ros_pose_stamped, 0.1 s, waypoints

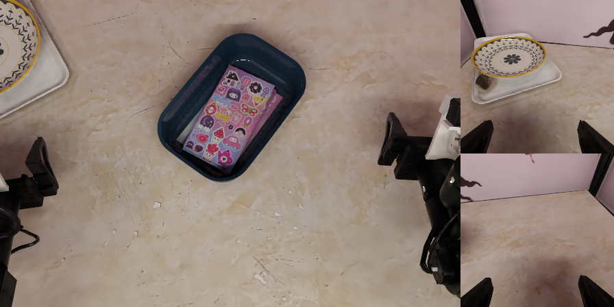R 393 -312 85, 92 -7 -38, -10 -99 -5, 88. L 389 319 87, 93 5 -36, 7 -100 4, 88. Camera 158 -3 761, 29 -1 -96, -6 -100 0
right_pose: {position: {x: 0.3934, y: -0.3116, z: 0.0855}, orientation: {x: 0.828, y: -0.055, z: 0.558, w: 0.008}}
right_gripper: {position: 0.0876}
left_pose: {position: {x: 0.3890, y: 0.3192, z: 0.0869}, orientation: {x: -0.823, y: -0.042, z: -0.566, w: 0.003}}
left_gripper: {position: 0.0876}

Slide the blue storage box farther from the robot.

right_pose: {position: {x: 0.3939, y: -0.3036, z: 0.0875}, orientation: {x: 0.828, y: -0.055, z: 0.558, w: 0.008}}
left_pose: {position: {x: 0.3890, y: 0.3192, z: 0.0929}, orientation: {x: -0.823, y: -0.042, z: -0.566, w: 0.003}}
